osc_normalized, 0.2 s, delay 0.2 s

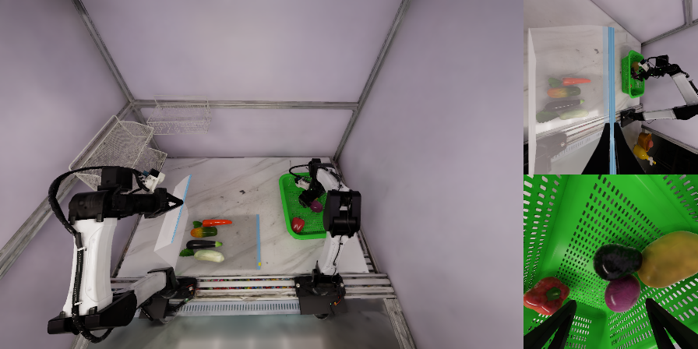R 366 -322 89, -1 -5 -100, 63 -78 3, 91. L 205 219 351, 41 -60 -68, 2 -75 67, 3. Camera -122 -47 911, 63 -3 -78, -2 -100 2

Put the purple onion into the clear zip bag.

[-0.063, -0.045, -0.012, -0.025, -0.026, 0.117, -0.99, 0.000, 0.000, 0.000, 0.000, 0.000, 0.000, 1.00]
